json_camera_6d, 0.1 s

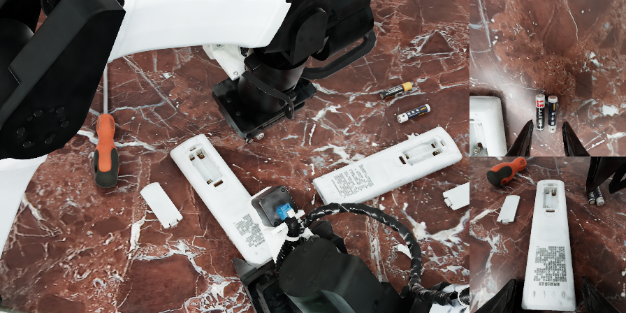R 37 106 730, -47 -29 84, 82 -49 29, 69. L 22 -44 796, -13 34 93, 82 -48 29, 31. Camera 700, 0 -49 -87
{"right": {"position": [0.037, 0.106, 0.730], "rotation": [-0.330, -0.820, -0.467, 0.820, -0.494, 0.288], "gripper": 0.069}, "left": {"position": [0.022, -0.044, 0.796], "rotation": [-0.550, -0.808, 0.214, 0.825, -0.484, 0.293], "gripper": 0.031}}

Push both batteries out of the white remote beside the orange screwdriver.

{"right": {"position": [0.046, 0.098, 0.691], "rotation": [-0.307, -0.816, -0.489, 0.825, -0.485, 0.290], "gripper": 0.070}, "left": {"position": [0.024, -0.064, 0.746], "rotation": [-0.547, -0.805, 0.230, 0.829, -0.485, 0.278], "gripper": 0.032}}
